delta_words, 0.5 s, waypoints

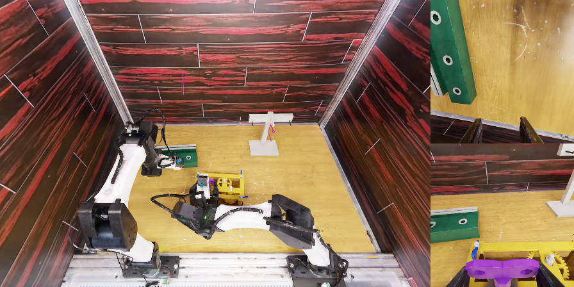R -43 738 394, 7 23 97, 100 0 -8, 64. L -235 697 432, 0 98 19, 1 19 -98, 33. Camera 885, -1 77 63, 100 1 0

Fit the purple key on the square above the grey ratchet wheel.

R left 1 down 10 tipaway 0 close 41 L right 0 tipaway 0 open 1
